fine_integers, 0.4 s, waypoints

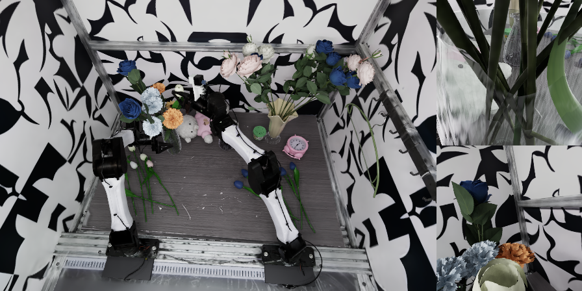R 514 154 371, 43 88 21, 90 -39 -20, 24. L 479 222 97, 23 -95 -21, -97 -25 6, 81. Camera -164 -40 997, 56 3 -83, 5 -100 0
51423,15436,37083,-13828,-6779,-15006,2413,47913,22222,9701,15776,-11623,12147,8075

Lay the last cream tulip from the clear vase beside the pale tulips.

51013,15230,38437,-13619,-6785,-15126,2094,48030,22363,9533,15986,-11612,12012,7028
